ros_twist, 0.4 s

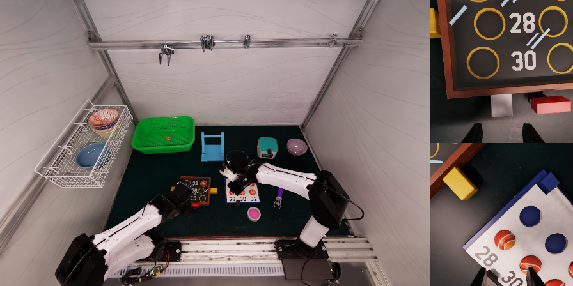R 252 -38 88, 19 20 -96, 72 -69 0, 37. L 172 202 55, 36 -11 -93, -11 -99 8, 35. Camera -129 57 874, 65 0 -76, -1 -100 -1

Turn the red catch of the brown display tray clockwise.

right_twist: {linear: {x: 0.000, y: 0.000, z: 0.000}, angular: {x: 0.00, y: 0.00, z: 0.00}}
right_gripper: {position: 0.037}
left_twist: {linear: {x: 0.000, y: -0.001, z: 0.000}, angular: {x: 0.01, y: 0.00, z: 0.01}}
left_gripper: {position: 0.036}
